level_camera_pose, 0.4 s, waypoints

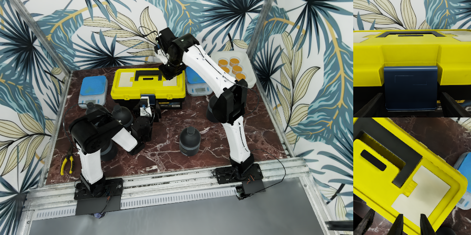R -47 624 593, -24 91 33, 79 -1 61, 21. L -150 733 518, 1 6 100, 100 0 -1, 73. Camera 852, -2 86 51, 100 2 0
R488656398476591533579499561021 L463683379501506600600500499073

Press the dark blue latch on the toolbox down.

R488664397481595524578500563020 L463683378500505600600499500073
